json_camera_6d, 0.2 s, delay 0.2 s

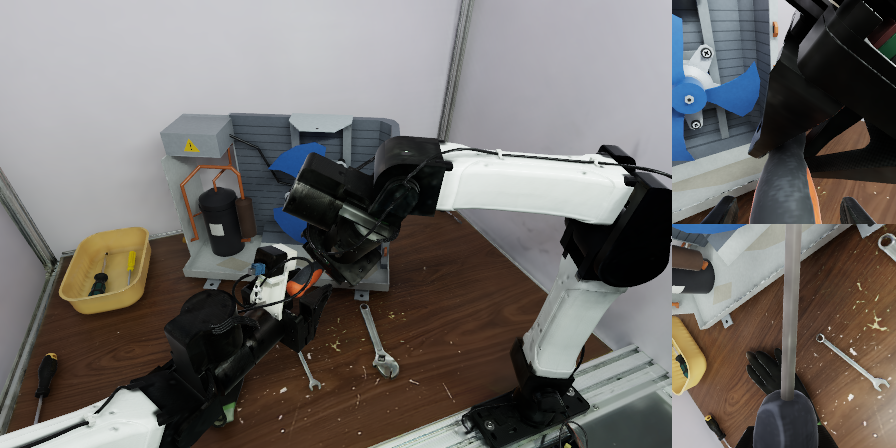R -18 59 588, -32 36 88, 70 71 -4, 23. L -42 94 569, 57 -46 68, 82 34 -46, 56. Camera 657, 0 -80 -59
{"right": {"position": [-0.018, 0.059, 0.588], "rotation": [0.641, -0.602, 0.476, 0.698, 0.715, -0.037], "gripper": 0.023}, "left": {"position": [-0.042, 0.094, 0.569], "rotation": [0.014, -0.820, -0.573, 0.819, 0.338, -0.463], "gripper": 0.056}}

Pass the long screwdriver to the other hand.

{"right": {"position": [-0.018, 0.059, 0.588], "rotation": [0.641, -0.602, 0.476, 0.698, 0.715, -0.037], "gripper": 0.000}, "left": {"position": [-0.039, 0.080, 0.565], "rotation": [-0.005, -0.803, -0.596, 0.819, 0.339, -0.463], "gripper": 0.056}}
